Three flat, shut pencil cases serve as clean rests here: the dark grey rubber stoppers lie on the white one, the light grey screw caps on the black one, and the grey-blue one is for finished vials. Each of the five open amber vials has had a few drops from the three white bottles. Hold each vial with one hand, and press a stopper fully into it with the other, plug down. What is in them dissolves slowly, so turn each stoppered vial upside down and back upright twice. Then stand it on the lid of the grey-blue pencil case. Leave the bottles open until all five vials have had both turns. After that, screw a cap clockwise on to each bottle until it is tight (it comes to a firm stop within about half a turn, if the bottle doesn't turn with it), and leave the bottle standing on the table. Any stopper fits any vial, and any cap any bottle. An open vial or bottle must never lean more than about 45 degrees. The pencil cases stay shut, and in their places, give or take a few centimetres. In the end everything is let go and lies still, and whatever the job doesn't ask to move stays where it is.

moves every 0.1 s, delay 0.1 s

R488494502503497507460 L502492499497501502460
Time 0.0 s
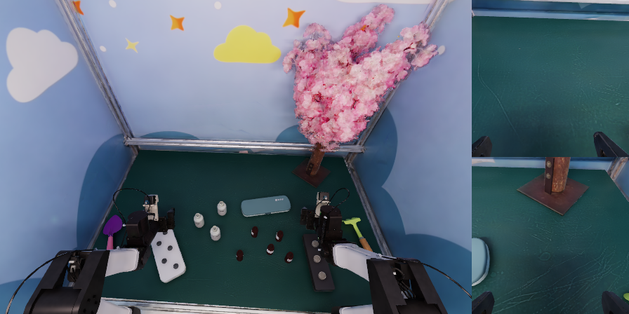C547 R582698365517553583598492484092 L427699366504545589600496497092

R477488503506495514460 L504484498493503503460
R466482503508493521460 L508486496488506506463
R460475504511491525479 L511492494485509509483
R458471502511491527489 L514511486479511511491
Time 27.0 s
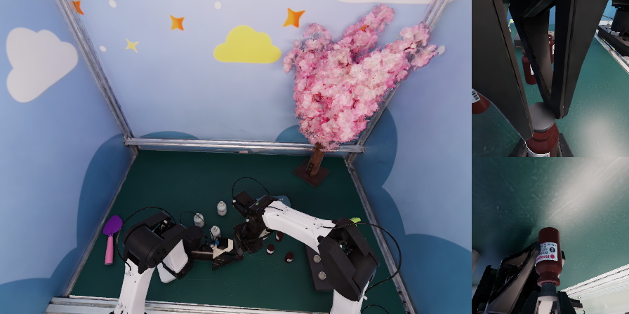C547 R504701323467592478553499415018 L506711324597523499499499400025

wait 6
R500505499498500499490
R501508499497500498490
R501511499497500497490
R501514499497500497490
R501517499497500497490
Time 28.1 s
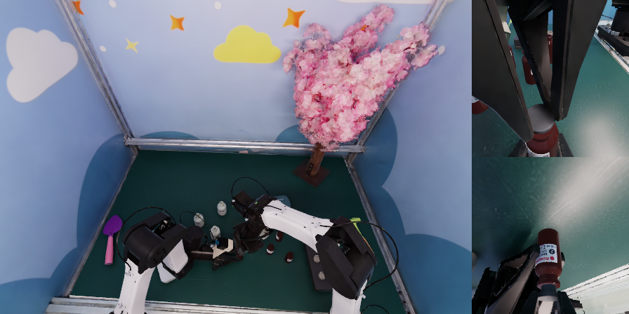C547 R504702324468592477553497415018 L506711324597523499499499400025

R501519499496500496490
R501521500496500496490
R502525500496500495490
R502524499497500496490
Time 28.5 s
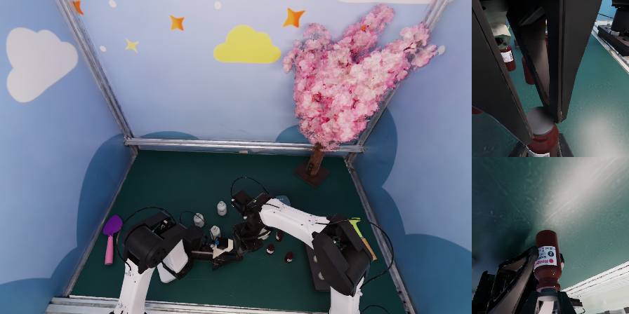C547 R504702324469591474552493415017 L506711324597523499499499400025

R502524499498499496490
R502524499499499496490
R503524499499499496490
R502515499501500498490
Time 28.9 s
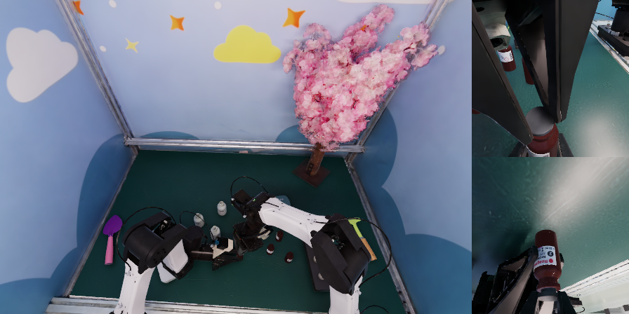C547 R504702324469591473552492415017 L506711324597523499499499400025

R502506499504500500490
R502506499504500500490
R502506500503499500490
R501506500
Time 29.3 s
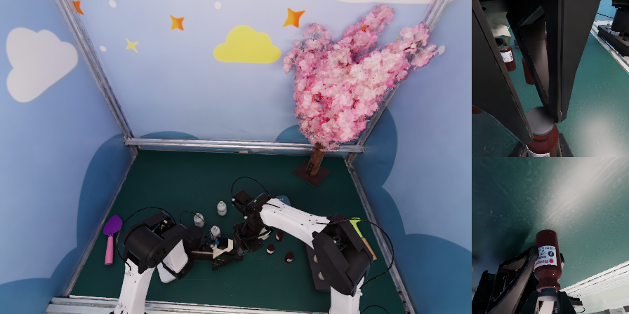C547 R504702324468591474552494415017 L506711324597523499499499400025

R501506500
R501507500
R501506500
R502506500
R502506499
R502506499
R502506499
R502506500
R502506500
R502506500
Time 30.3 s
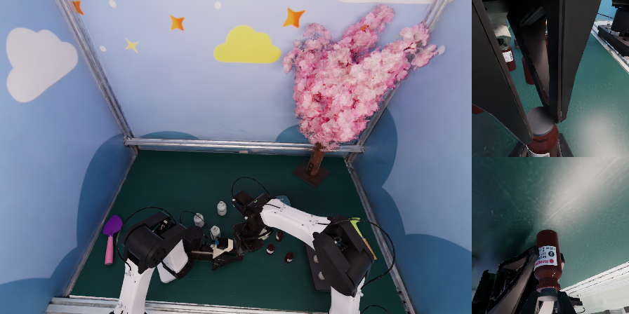C547 R504702324467591474552495415017 L506711324597523499499499400025

R502506499501500498515
R502506499501500498515
R502506499501500498513
R501503499
hold
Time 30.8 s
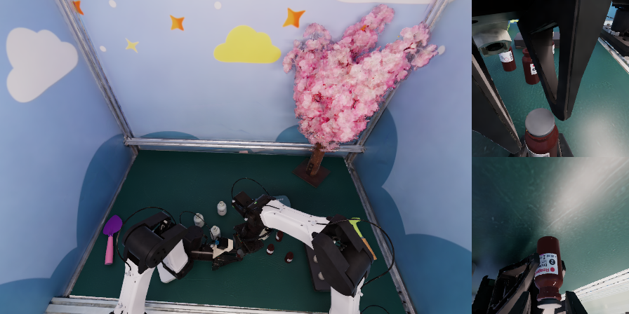C547 R504704324469592476552496415031 L506711324597523499499499400025

R500499498
R500499498
R500499498
R500499498
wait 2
R516487510500500500500 L500485500
R533474521501500501500 L500471500
R536455524506500504500 L499454500
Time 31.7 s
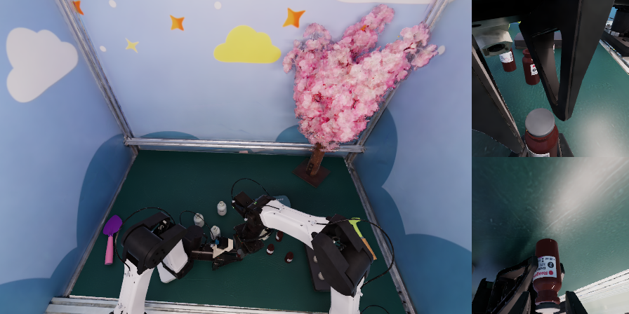C547 R506704324469592475552495415031 L506709325597523499499499400025

R532439523511499508500 L499448499
R517424512518496512500 L498452500496501502490
R506418505521495514500 L498459502493502504490
R502426503520497513500 L499475513492505506490
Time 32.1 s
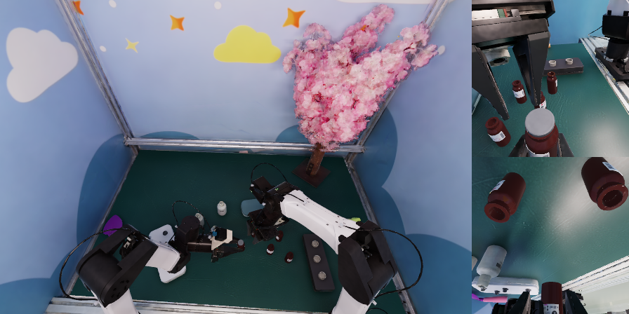C547 R515688331463592486550507414031 L507689326598519500499506400025

R501436503519498512500 L500488520492508508490
R501444504517498511500 L498499525492509509490
R497453506517498512500 L495503527491512507490
R493456509518498514500 L493507529490514505490
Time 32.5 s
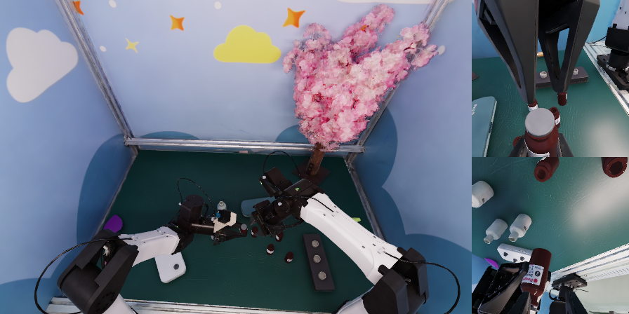C547 R515671331453588500549526417031 L509678334597522495493507401025

R492461511517498515500 L491507528490515503490
R487469514517498517500 L487500524490514499490
R484477514516497518500 L485493520490514496490
R482482515516496519500 L483489517490513493490
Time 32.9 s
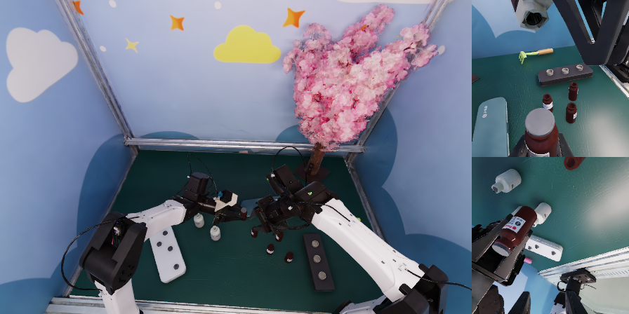C547 R514663332445583511546541422031 L508675348596524484482506402025

R481479516517496520500 L481485518490511491490
R481474516519496522500 L479483516488509489490
R481471516520496522500 L479481515488507487490
R481468515522494524500 L484488506466502495490
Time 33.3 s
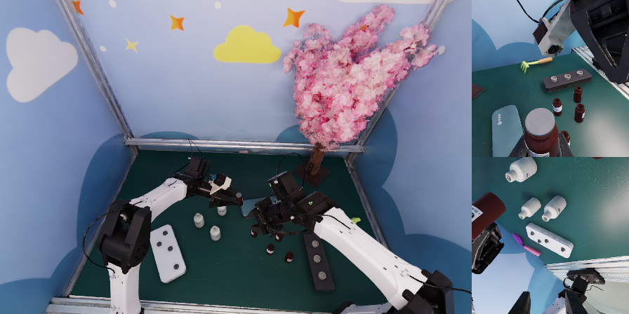C547 R509664334433572517542555428031 L504667359595516475474507404025

R481465514524494526500 L490496497444498503490
R483464510526493528500 L494501492426496510490
R485459507527492529500 L496503494417495514490
R487455504529491529500 L497504497414494515490
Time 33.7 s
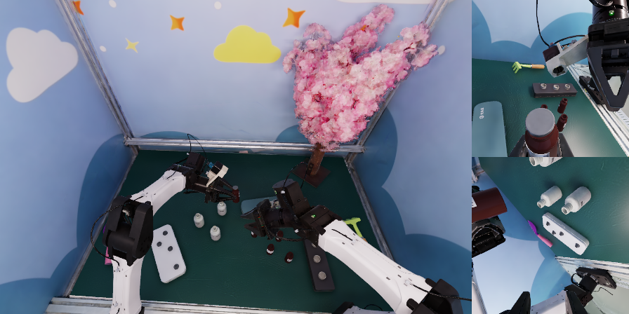C547 R506664334422559522535569437031 L502665360595512473478468408025

R489452501530490529500 L498503499412494516490
R493452494531490528500 L498503500411493517490
R497452489532489527500 L498503500411493517490
R501452484533489527500 L498503501411493517490
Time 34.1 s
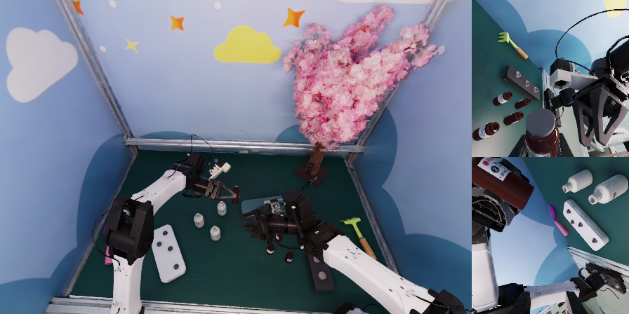C547 R504661332410535524522587456031 L502665359595511472500407464025

R504452480533489526500 L498503501411493517490
R507454474534488525500 L498503501411493517490
R509455470534488524500 L498503501414493516490
R508458477529491519500 L498503501434495512490
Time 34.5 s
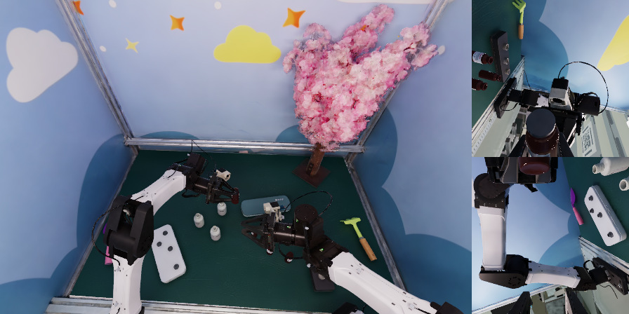C547 R505658326404516521511596474031 L502665359596511473519406529025

R508461478527492517500 L498503501442496510490
R509465480525493515500 L498504500448496508490
R510471479523494513500 L498503501451497507490
R510473481521495512500 L498504501456497506490
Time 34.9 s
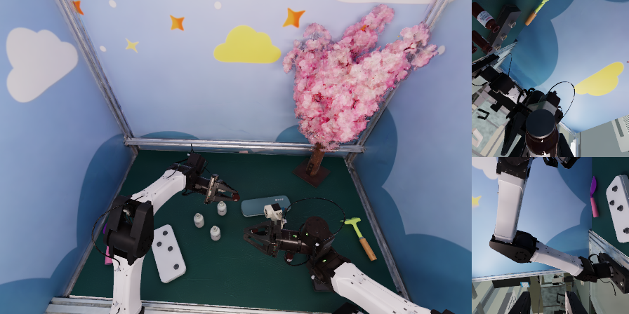C547 R507654319401503515501600490031 L502665359596511473527435571025

R508473484519496511500 L498504500463498504490
R505475487517496510500 L498504500464498504490
R503477488516495509500 L498504500462498505490
R501479487515495508500 L498505499459497506490
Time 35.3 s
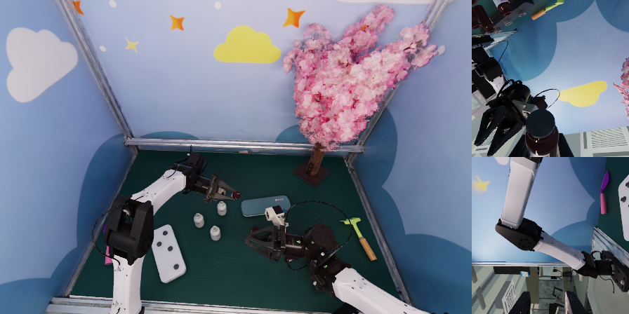C547 R508652316401496511496600500031 L502665359596511473529461587025

R500482487514494507500 L498504499458497506490
R500484488513495507500 L497504500460497505490
R500484490512496506500 L497503499470498503490
R502485492510497506500 L497501499479499501490
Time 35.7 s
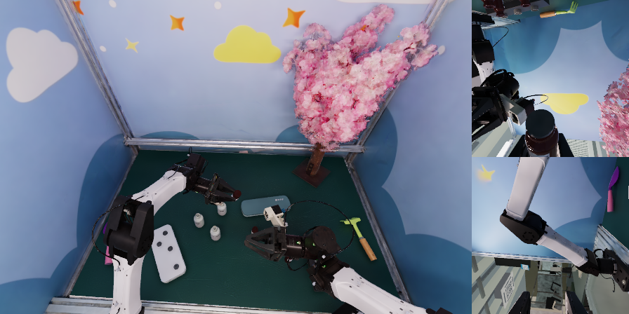C547 R507651314401493507493600505031 L502666360596511474527494596025

R503484493509498505500 L497499498508502494490
R503486494509499505500 L497499498533504488490
R502487495508499504500 L497499497553506483490
R502488496507499504500 L497498497564507481490
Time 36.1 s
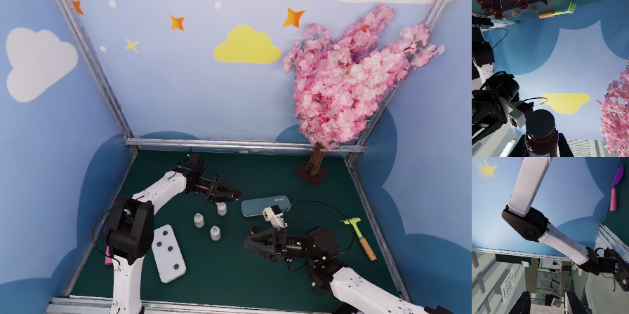C547 R507650313401491505491599507031 L502667360596511474528479594025

R502490497506499503500 L497496497571508479490
R502492498505500502500 L497495497574508478490
R501495499503500501500 L497496497576508478490
R501498501 L497495497576508478490
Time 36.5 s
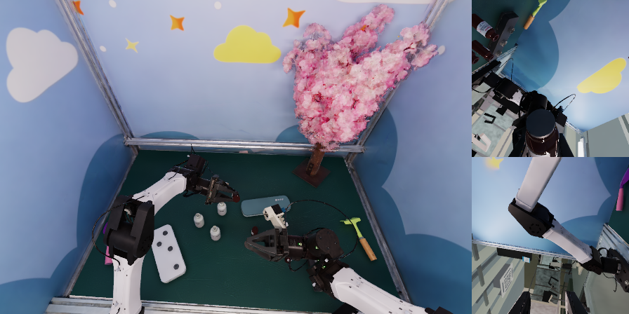C547 R507648311401488503489599512031 L502667360596510473524420555025

R500500502 L497496497577508478490
R500501502 L497496497577508478490
R499501502 L496496497578508478490
R499501502 L496495497578508477490
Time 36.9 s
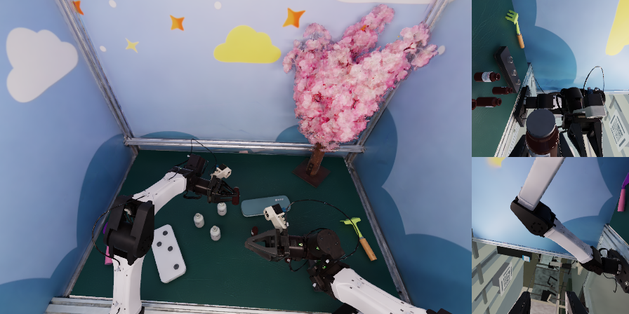C547 R508647311401488503488598514031 L502667360596510473503403474025

R499501502 L497494497579509477490
L497495497579509477490
L497494497578508478490
L497494498578508478490
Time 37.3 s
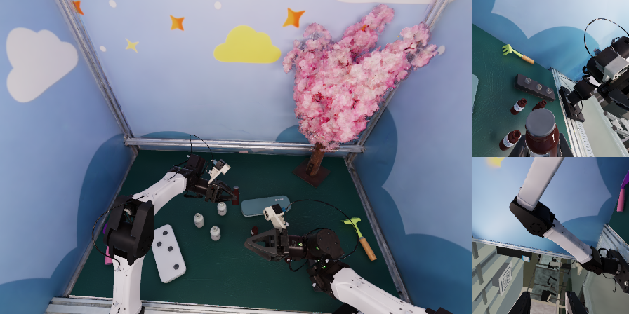C547 R507647311401488503489598513031 L502667359596511472483443420025

L497495498555506483490
L497495498533504488490
L497495497515503492490
L497495498506502495490
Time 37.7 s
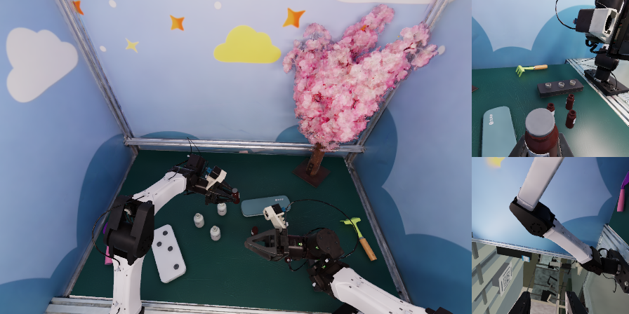C547 R507647311401488503488598513031 L502667359595511472473495404025

L497495498501502496490
L497495498498501496490
L498498499496501497490
L498504499495500499490
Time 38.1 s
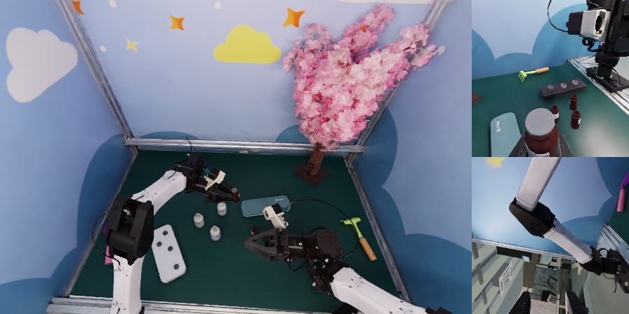C547 R507647311401488503489598513031 L502665359595510472471503404025

L498505500495500500490
L498506501496500500490
L498506501496500501490
L499504501
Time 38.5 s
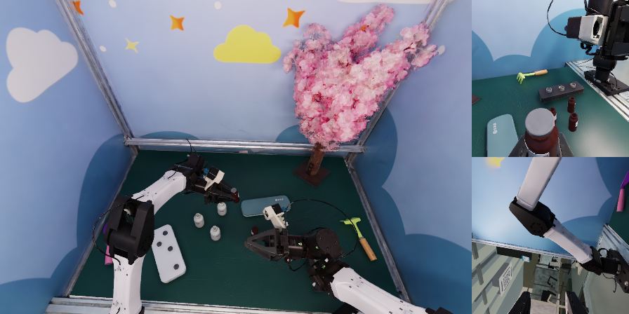C547 R507647311401488503489598513031 L501666359595508471471500404025

hold
L501496501
L501497501
hold
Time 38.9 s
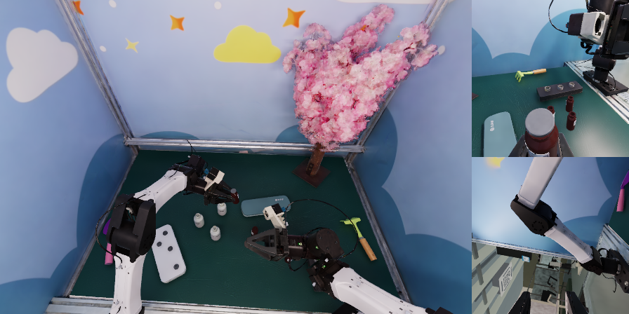C547 R507647311401488503489598513031 L501666359595508471471498404025

hold
L500499500480498505490
L500499500457497511490
L500499500438495516490
L500499500428495518490
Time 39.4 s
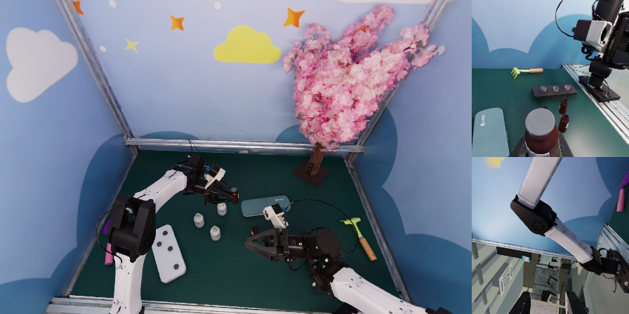C547 R507647311401488503489598513031 L501666359595508471473478406025

L500501500422494520490
L500501500420494520490
L500502500419494520490
L500502500418494521490
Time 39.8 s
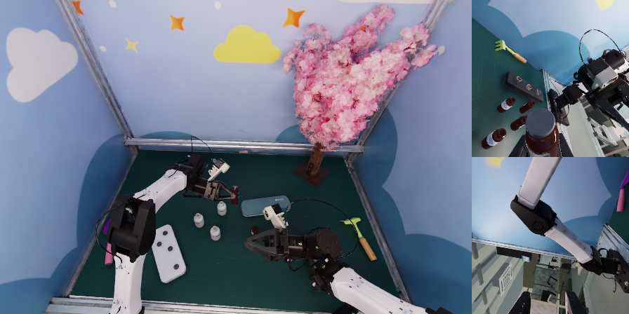C547 R507647311401488503489598513031 L501665359595507471489418444025

L500502500418494521490
L500502500418494521490
L501502501418494521490
L501502501418494521490
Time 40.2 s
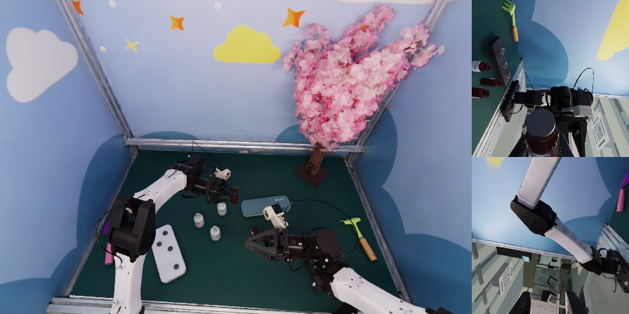C547 R507647311401488503489598513031 L501665359596507471514404525025

L500503501418494521490
L500503501418494521490
L501504501417494521490
L500505500416494521490
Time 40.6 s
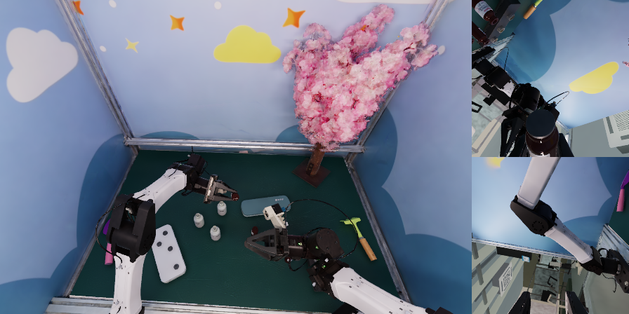C547 R507647311401488503489598513031 L501665359596507472527443578025

L500505500438495516490
L500505500460497510490
L500505500500499500490
L500504499532502492490
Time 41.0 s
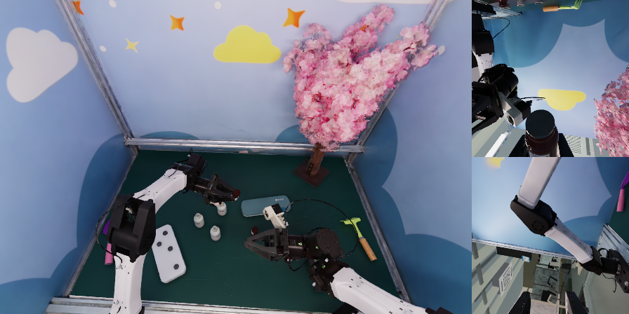C547 R507647311401488503489598513031 L502666360596507472528495596025

L500501498555503487490
L500494499570505483490
L500493498577505481490
L500492497581505480490
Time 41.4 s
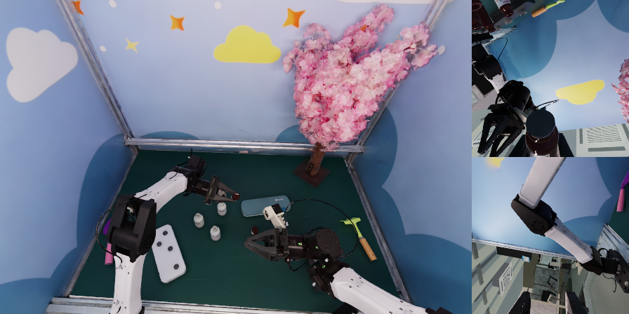C547 R507647311401488503489598513031 L502668360596507472527452583025

L500492497582506480490
L499492496583506480490
L499490496584506480490
L500490497584506480490
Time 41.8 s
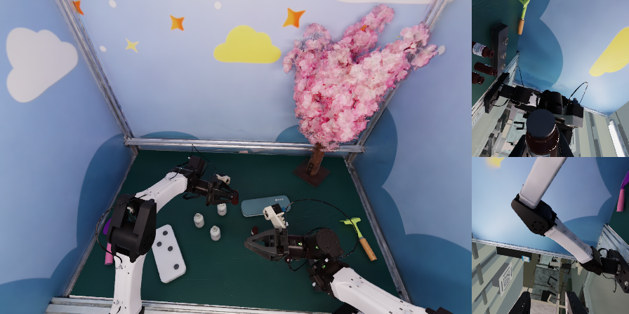C547 R507647311401488503489598513031 L502668360596506472514404526025

L500491498584506480490
L500491499584506480490
L500491499585506479490
L500492499584506479490
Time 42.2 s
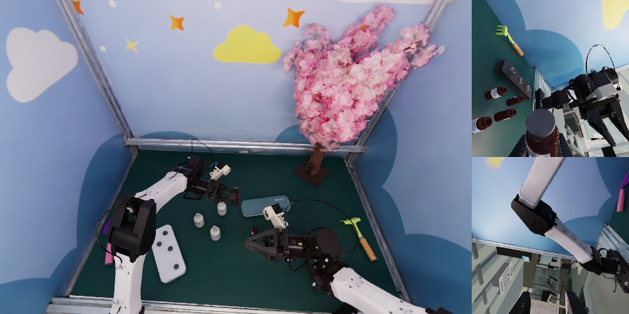C547 R507647311401488503489598513031 L502667359595507471489418444025

L500494498584506480490
L500494499584506480490
L509506503562505489490
L517518507540503499490
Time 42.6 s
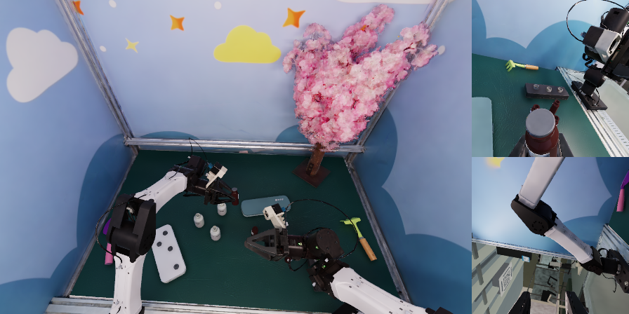C547 R507647311401488503489598513031 L501667359595508471473480406025

L523528511523501507490
L529538513514499511490
L531544517509497513490
L530543519506494513490
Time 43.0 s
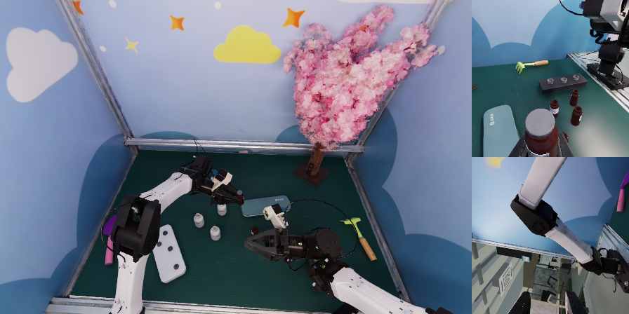C547 R507647311401488503489598513031 L507673361594516471471496404025

L530540522505492513490
L532536525505490512490
L532535525505489511490
L535533527505486509490
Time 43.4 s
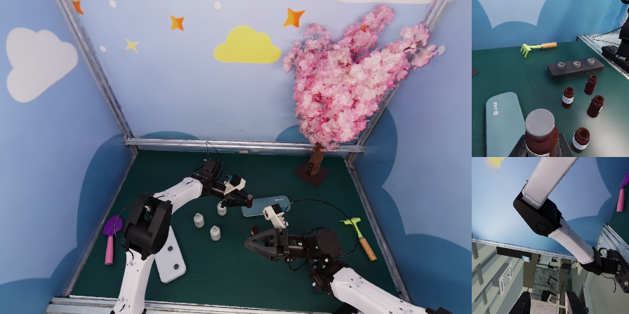C547 R507647311401488503489598513031 L516685365593527476476498403025

L537528529505484507490
L536524529505483506490
L538522530505481503490
L540520531504479501490
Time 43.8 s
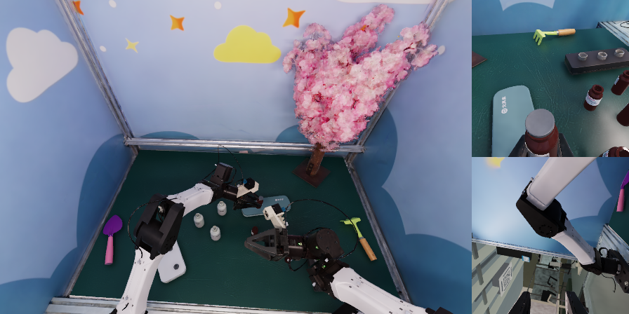C547 R507647311401488503489598513031 L528695370593536488487499401025

L536514529505480499490
L539507529504478495490
L540500530505476491490
L531494526505479491490
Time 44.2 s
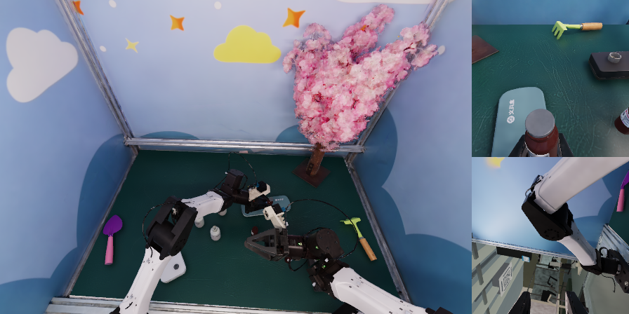C547 R507647311401488503489598513031 L538701373593537501501499400025

L530491523504480489490
L527488523504480487490
L522488521504483488490
L519494517504487490490
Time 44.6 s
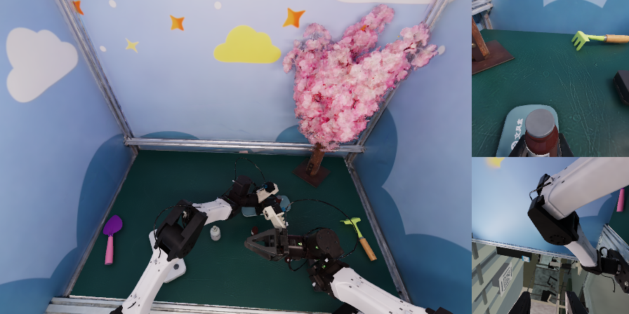C547 R507647311401488503489598513031 L547702376594531514515499401025

L515496515504490492490
L513496515504491492490
L512498512504492493490
L511498510504493494490
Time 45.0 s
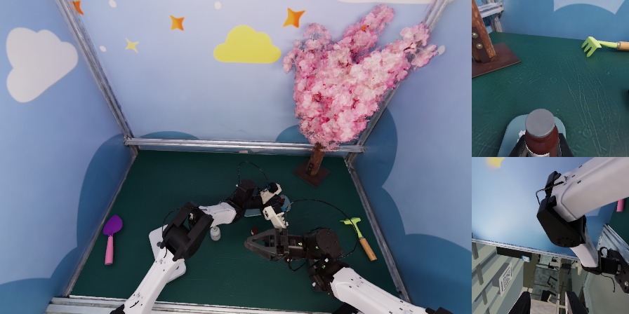C547 R507647311401488503489598513031 L551705379594527520521498402025

L509498507504494495490
L506497507504495496490
L504498507503495496490
L504501506502495497490
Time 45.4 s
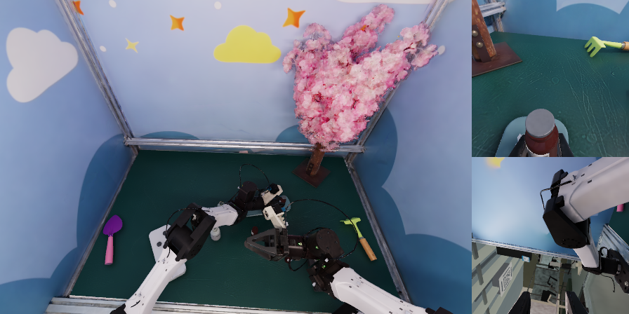C547 R507647311401488503489598513031 L553707379594526522523498403025

L503501506502495497490
L503501505502495497490
L503501505502495498490
L503501505502496498490
